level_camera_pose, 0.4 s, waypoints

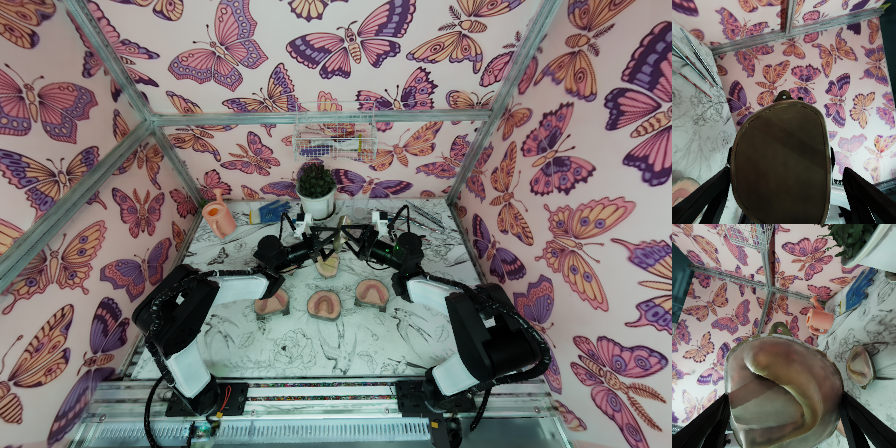R 23 561 421, -87 -6 49, 7 97 24, 89. L -6 560 410, 93 -15 34, -6 -97 -25, 95. Camera 798, -1 77 64, 100 1 0
R506640355413494549507597524089 L499640353593485534494403475095

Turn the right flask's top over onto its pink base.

R506640355413495549507597523060 L498641353593485533494403475095
